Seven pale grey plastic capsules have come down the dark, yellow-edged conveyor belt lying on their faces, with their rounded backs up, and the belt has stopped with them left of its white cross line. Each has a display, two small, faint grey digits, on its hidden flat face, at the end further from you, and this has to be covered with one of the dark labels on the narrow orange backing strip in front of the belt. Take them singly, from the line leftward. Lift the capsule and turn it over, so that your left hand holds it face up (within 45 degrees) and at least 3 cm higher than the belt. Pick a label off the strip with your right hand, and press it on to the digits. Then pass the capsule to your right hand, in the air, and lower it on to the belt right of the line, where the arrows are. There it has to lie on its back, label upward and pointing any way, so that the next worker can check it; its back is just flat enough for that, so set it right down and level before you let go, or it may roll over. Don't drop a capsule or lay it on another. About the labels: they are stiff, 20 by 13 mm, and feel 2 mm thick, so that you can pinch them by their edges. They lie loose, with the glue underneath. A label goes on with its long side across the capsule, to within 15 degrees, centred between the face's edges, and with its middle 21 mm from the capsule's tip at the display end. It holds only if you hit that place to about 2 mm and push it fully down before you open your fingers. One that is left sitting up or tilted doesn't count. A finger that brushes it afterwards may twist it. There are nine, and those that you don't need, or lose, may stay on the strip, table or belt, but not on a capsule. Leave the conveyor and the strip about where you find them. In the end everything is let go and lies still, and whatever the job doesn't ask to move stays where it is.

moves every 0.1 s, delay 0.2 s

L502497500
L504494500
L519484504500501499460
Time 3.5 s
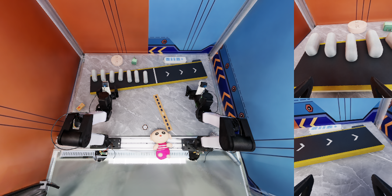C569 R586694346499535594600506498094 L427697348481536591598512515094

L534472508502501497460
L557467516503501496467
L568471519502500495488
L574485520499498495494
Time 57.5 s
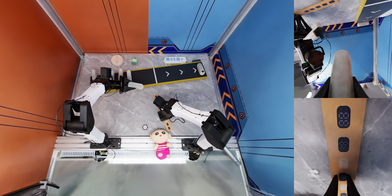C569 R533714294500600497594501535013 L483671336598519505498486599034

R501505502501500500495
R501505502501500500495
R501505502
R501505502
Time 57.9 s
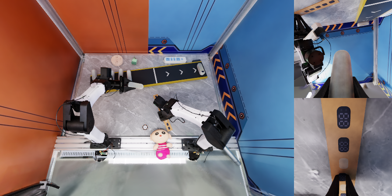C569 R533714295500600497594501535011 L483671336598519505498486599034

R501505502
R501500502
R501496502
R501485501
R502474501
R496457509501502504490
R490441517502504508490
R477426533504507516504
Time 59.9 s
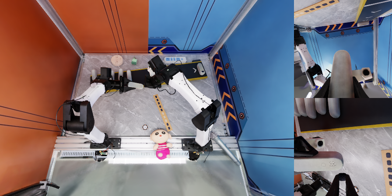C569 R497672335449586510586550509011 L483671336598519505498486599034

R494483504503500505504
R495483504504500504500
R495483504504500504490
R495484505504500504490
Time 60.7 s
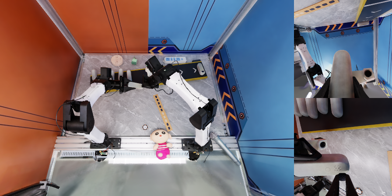C569 R495670336447584511585552509011 L483671336598519505498486599034

R500496499500499501504
R500496499
R501497499500500501490
R502499499
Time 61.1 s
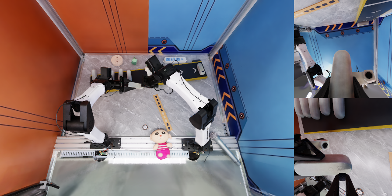C569 R494669336446584511584553509011 L483671336598519505498486599034

R502500499500500499504
R502500499
R502500499500500499490
R502500499
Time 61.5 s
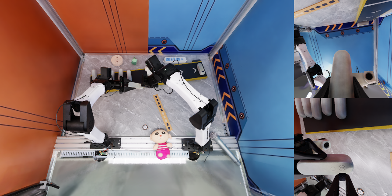C569 R494669336446583511584553509011 L483671336598519505498486599034

R502500499500500499504
R502500499
R502500499500500499490
hold
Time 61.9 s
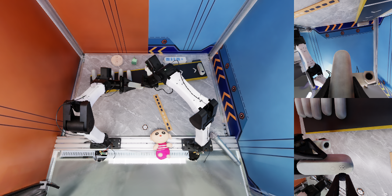C569 R494669336446584511584553509011 L483671336598519505498486599034

R501500500500500500504
hold
R501500500501500500490
hold
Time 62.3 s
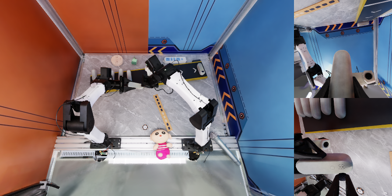C569 R494669335446584511584553509011 L483671336598519505498486599034

R501501501500500500504
R499504502
R497506502500500500490
R496507502
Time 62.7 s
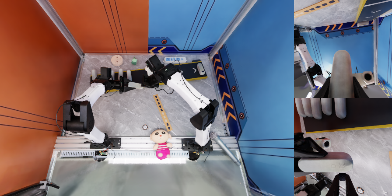C569 R494668335446584511584553509011 L483671336598519505498486599034

R496508503500500500504
R496507503
R496507502
R497507502500500499490
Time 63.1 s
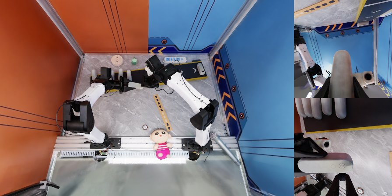C569 R494669335446583512584553510011 L483671336598519505498486599034

R497507502
R497507502499500499504
R496507501
R496507501499500500490
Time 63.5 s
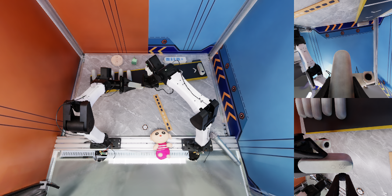C569 R494669336446583512584553510011 L483671336598519505498486599034

R497506501
R498506502499500500504
R499507501
R500505501
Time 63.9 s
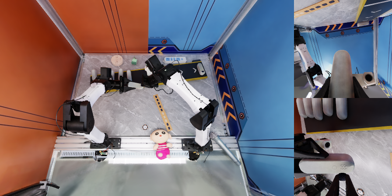C569 R494669336446583512584553510011 L483671336598519505498486599034

R500502500499500500490
hold
R500499500500500500504
hold
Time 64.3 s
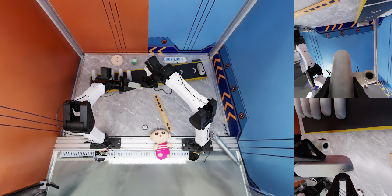C569 R493670336447584511584553510011 L483671336598519505498486599034

R500500500500500500490
R500501500
R499504500500500500504
R497506501
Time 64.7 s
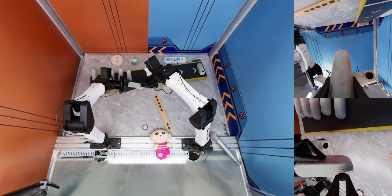C569 R493670336446584511584553510011 L483671336598519505498486599034

R495510501
R493514501499500500490
R492515501
R492515502500500500504 L501499499
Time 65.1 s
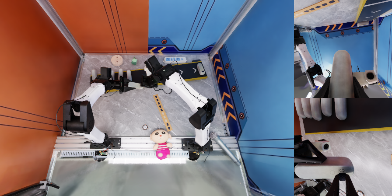C569 R493671336446583512584553510011 L483671336598519505498486599034

R494511501 L502497499
R496508500500500500490 L504494498
R497507499 L503493497
R497507498499500499504 L503493497
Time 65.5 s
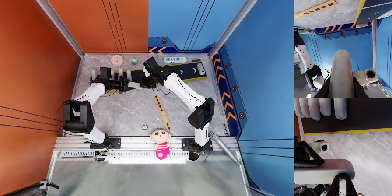C569 R491674337446583512584553510011 L483672337598520506496486599034

R499504497 L502494497
R500502496499500499490 L501496497501502498490
R501500496 L500497497501502498490
R503498495499500499504 L499498497501502498490
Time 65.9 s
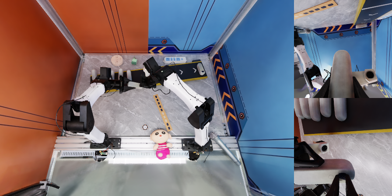C569 R491674337446583512584553510011 L483672337598521507496486599034

R503498495 L500498497
R503498495499500499490 L500498497
R503498496 L501498497499502497490
R503498496499500499504 L501498497499501497490
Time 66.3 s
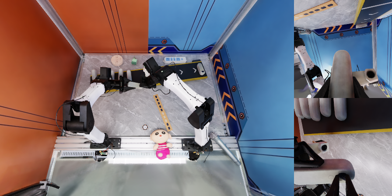C569 R491674337446583512584553510011 L482672337598521507497485599034

R503498496 L501498497499502497490
R503498496499500499490 L501498497499502498490
R503498496 L501498497
R503498496499500499504 L501498497499502498490
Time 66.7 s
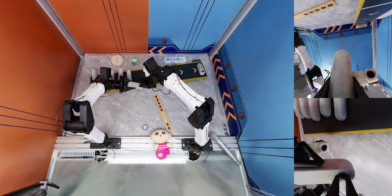C569 R491674337446583512584553510011 L482672337598521507497485599034

R503498497 L501497498
R502497498500500500490 L501497499
R502497498 L501497499
R502498499500500500504 L501497500
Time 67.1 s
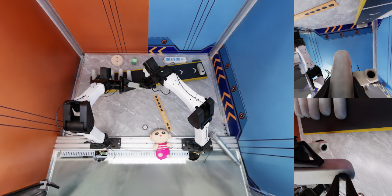C569 R491674336446583511584553510011 L482672336598521506497486599034

R502499499
R502500499500500499490
hold
R501501500500500499504
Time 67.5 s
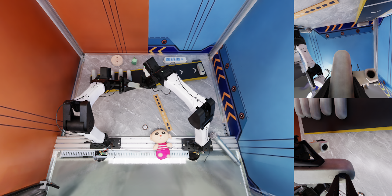C569 R491673336446583511584553510011 L483671336598519505498486599034

hold
R501501500500500500490
R501501500500500500527
R501501500500500500528
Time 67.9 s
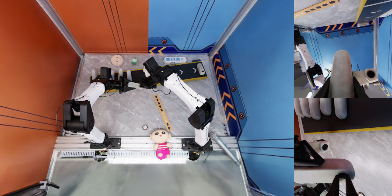C569 R491673336446583511584553510011 L483671336598519505498486599034

R501501500500500500522
R497499501
R497499501
R497499502
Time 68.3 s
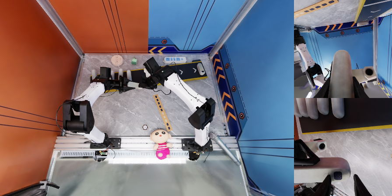C569 R493674336447584511585552509037 L482671336598519505498486599034

R497499502
R498496501
R500494501
R504487499
R509479498
R510478498502497501500
R508475498505495502500 L500502499
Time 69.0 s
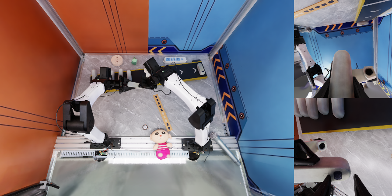C569 R493674335448585510585551509037 L483671337598518505498484599034

R505475502514486504500 L499503500
R503477503523478505500 L498503500
R501481504534466506515 L499503500
R498483506542457507515 L499503500
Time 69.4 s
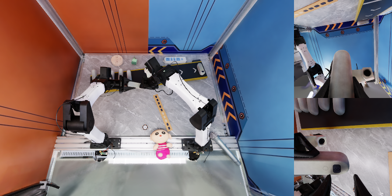C569 R495671333447584510584551520037 L483670337598518505498484599034

R493482511548450508508 L499503500
R489480514552447509500 L499503500
R486479514554445510500 L499503500
R485479511555444510500 L499503500
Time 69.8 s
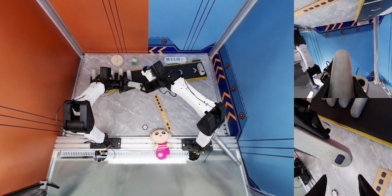C569 R497673333438578512562539568051 L483671336598518505498485599034

R485478509550448510500 L499503500
R486477507546454510500 L499502500
R489479506534466508500 L499502500
R492485504524476506500 L500502500
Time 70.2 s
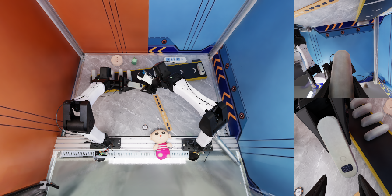C569 R494671335427568509516504599051 L483671336598518504498485599034

R495490503514486504500
R496492505508492504500
R496493506505496504500
R497494506503498504500
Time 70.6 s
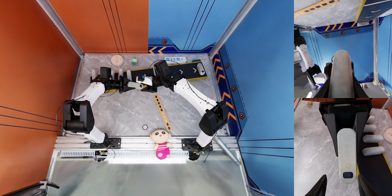C569 R492669335423564507497486599051 L483671336598519505498486599034

R498494506502499503500
R498496505
R498497504
R498498503
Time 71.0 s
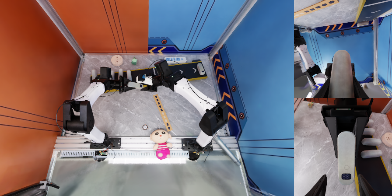C569 R492668336422562507496484599051 L483671336598519505498486599034

R498499502
hold
hold
hold
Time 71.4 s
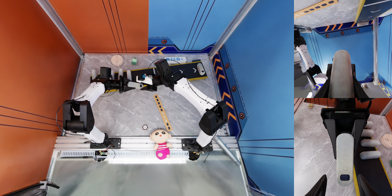C569 R492667336421561507496484599051 L483671336598519505498485599034

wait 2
R499502501
R498504502
R492512504
R487519506
R485521506
R486521505
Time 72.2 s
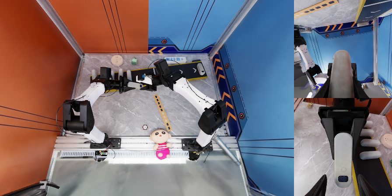C569 R490671339421561507496484599051 L483671336598519505498485599034

R489513501
R493507500
R497504499
R499505499
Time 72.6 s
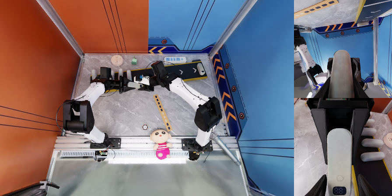C569 R487674340420560506496484599051 L483671336598519505498485599034

R499506498
R499506497
R500506497499501498463
R500506497499500499463
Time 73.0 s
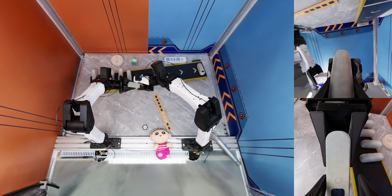C569 R487674340420560507497483599051 L483671336598519505498485599034

R502504500500501499479
R502503501500501499481
R502503501500501499481
R503502501500501499481
